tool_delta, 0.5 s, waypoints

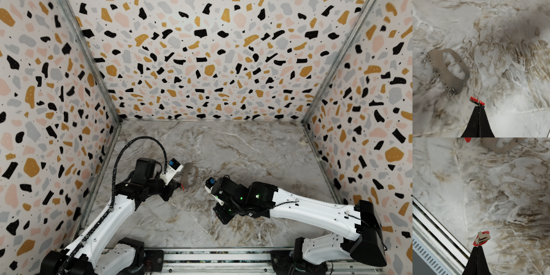R 58 723 264, -36 90 22, 71 12 69, 2. L -103 735 367, 62 67 41, 67 -18 -72, 2. Camera 875, 1 76 64, 100 -2 0

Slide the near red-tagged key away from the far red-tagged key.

R473517486483486445498 L535547522473549526498
